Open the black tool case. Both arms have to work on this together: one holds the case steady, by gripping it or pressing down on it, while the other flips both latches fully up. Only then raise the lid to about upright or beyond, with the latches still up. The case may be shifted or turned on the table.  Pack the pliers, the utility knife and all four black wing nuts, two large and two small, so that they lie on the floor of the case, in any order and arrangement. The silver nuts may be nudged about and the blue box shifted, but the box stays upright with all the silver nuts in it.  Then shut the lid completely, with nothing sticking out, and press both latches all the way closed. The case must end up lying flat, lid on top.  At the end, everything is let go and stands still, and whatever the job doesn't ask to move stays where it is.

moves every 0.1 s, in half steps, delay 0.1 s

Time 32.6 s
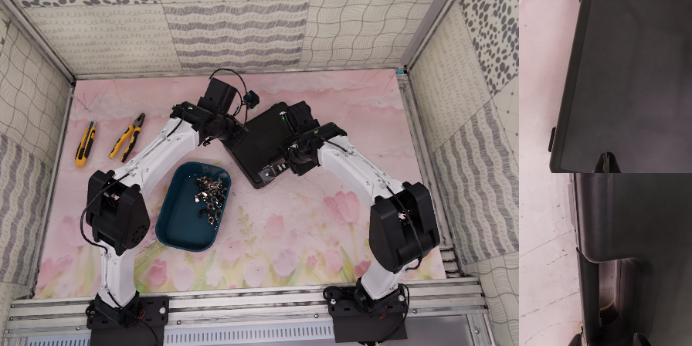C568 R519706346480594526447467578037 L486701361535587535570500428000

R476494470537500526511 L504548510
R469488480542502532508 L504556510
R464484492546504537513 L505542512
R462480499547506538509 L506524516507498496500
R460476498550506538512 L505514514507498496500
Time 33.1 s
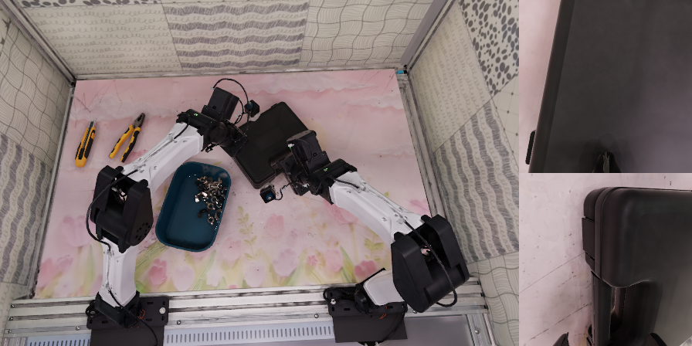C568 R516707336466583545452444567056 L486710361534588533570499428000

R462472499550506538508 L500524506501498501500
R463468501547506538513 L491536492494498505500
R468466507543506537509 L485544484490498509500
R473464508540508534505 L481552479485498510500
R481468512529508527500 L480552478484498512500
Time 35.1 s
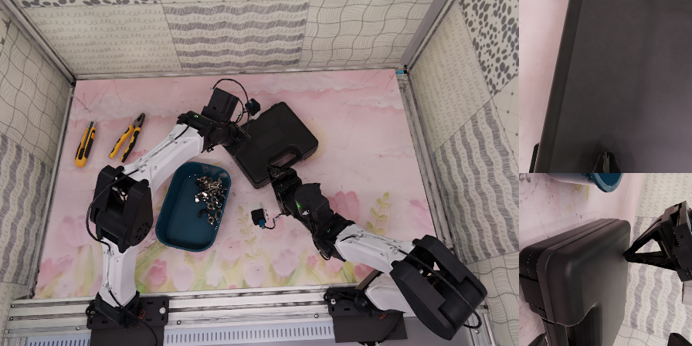C568 R507701330446541574478409535080 L487710362536586535570500428000

L468576461475496520500
L470576463476496518500
L471576461475498517500
L471576461475498517500
L470576460473498518500
L468576461475496520500
R495530507 L470576463476496518500
R489558515 L470576463476496518500
R487570519 L471576461475498517500
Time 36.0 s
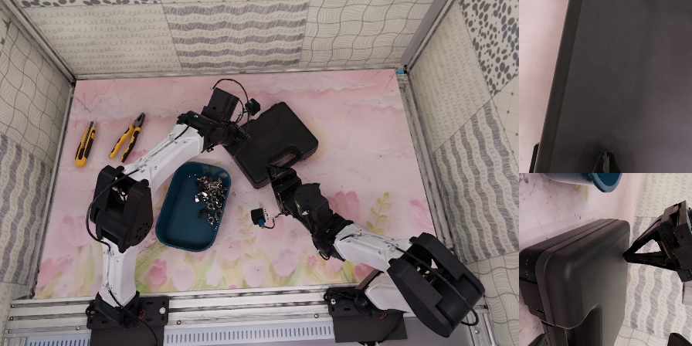C568 R506706331447543573477410537080 L487710362536586535570500428000

R486552520505498503500 L470576460473498518500
R484522522511498509500 L470576460473498518500
R486510520512498508500 L470576463475496520500
R494514511507498505500 L470576463476496518500
R500528500500498497500 L470576463476496518500
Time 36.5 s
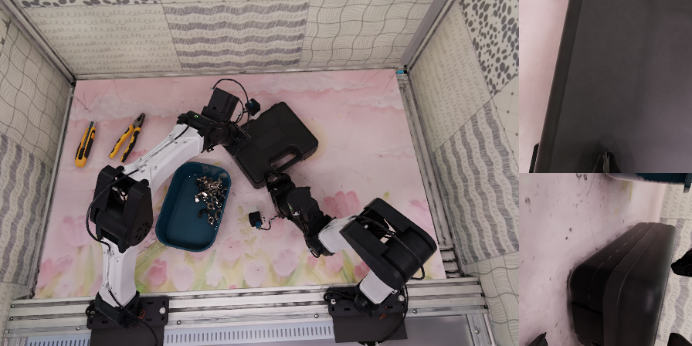C568 R505718333448544573477410537080 L487710362536586535570500428000

R505542493493498493500 L471576461475498517500
R509554486488496489500 L470576460473498518500
R511554488485496486500 L470576460473498518500
R509554489484496485500 L470576463476496518500
R501554499483496483500 L470576463476496518500
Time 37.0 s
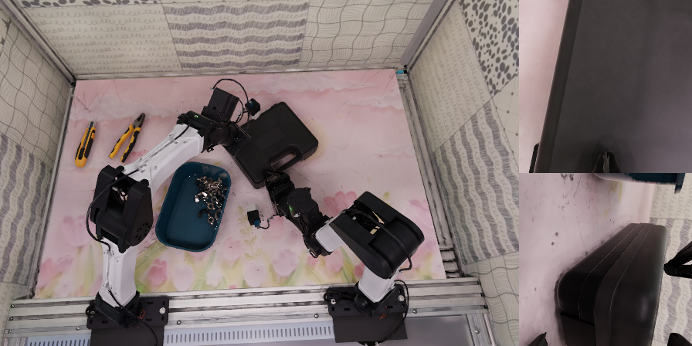C568 R504718334446540574479408534080 L487710362536586535570500428000

R494554508483498483500 L470576463476496518500
R492554512483498483500 L470576460473496518500
R495554507483498483500 L470576460473498518500
R503554497483498483500 L470576460473498518500
R503554497483498483500 L471576461475498517500
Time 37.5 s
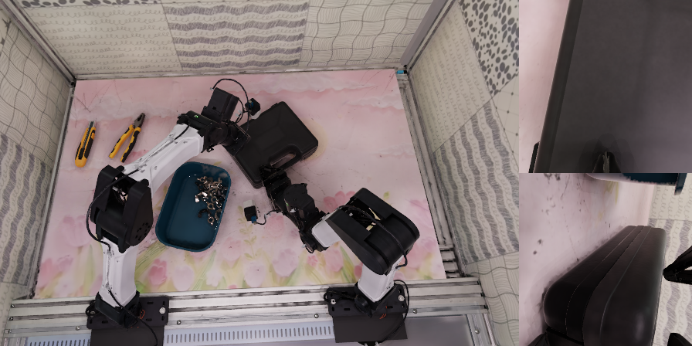C568 R502718337446539575479408534080 L487710363536586536570501429000

R504550496485498486495 L471576459473498518500
R503546497487498488495 L473574460475498517500
R501538499488498489490 L473574460475498517500
R500532500491498492490 L471574459475498517500
R501528501492498491490 L471574459475498517500
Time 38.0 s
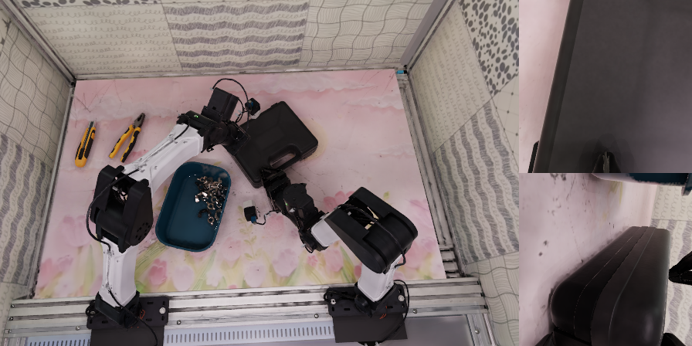C568 R502719337447541574478409534069 L487710363535586536570501429000

R501526501492498491492 L471576459473498518500
R501526501492498491495 L471574459475498517500
R501526501492498491495 L471574459475498517500
R509548489484498485505 L471574459475498517500
R518572478474498477500 L471574459475498517500
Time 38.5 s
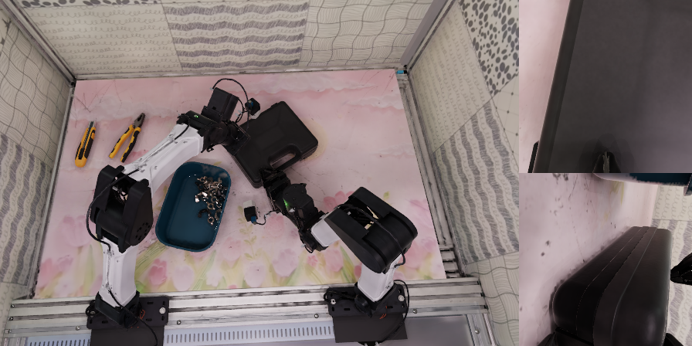C568 R502719337447541574478409534069 L487710363535586536570501429000

R524586470469498474500 L471574459475498517500
R530598465464496468500 L471574459475498517500
R532596464464496468500 L471574459475498517500
R531598462461496468500 L471574459475498517500
R532598461460496466500 L473574457475498517500
R534600460458498465500 L473574457475498517500
R535602458458496465500 L473574457475498517500
R537604457457496463500 L473576457473498518500
R537606454457496463500 L473576457472498517500
R538608453454496463500 L473574457472498517500
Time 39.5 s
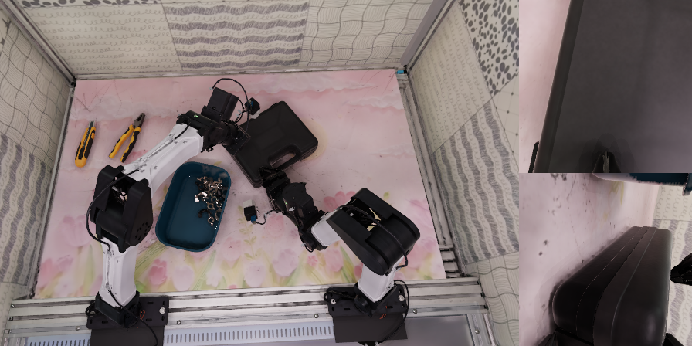C568 R502718337447542574478409535069 L487710363536586536570501429000

R540610451453496462500 L473576457472498517500
R541612450453496462500 L473576457473498518500
R543616449451496460500 L473576457473498518500
R543618446451496460500 L474576456473498518500
R544618445450498459500 L474576456473498518500
